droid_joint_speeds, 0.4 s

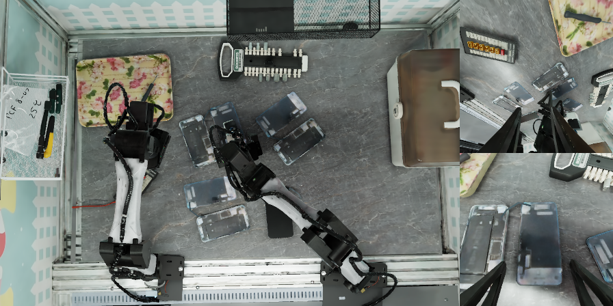R joints 49 125 85 -12 15 22, 388 72 31, 58 26 -77, 38 -92 -2, 92. L joints -3 104 104 -87 8 -73, 340 269 193, 4 -14 -99, 95 -31 8, 43. Camera 218 79 1457, 9 0 -100, 3 -100 0

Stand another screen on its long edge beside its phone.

[0.00, 0.05, 0.00, 0.01, 0.00, 0.00, 0.00, 0.00, 0.00, 0.00, 0.00, 0.00, 0.00, 0.53]
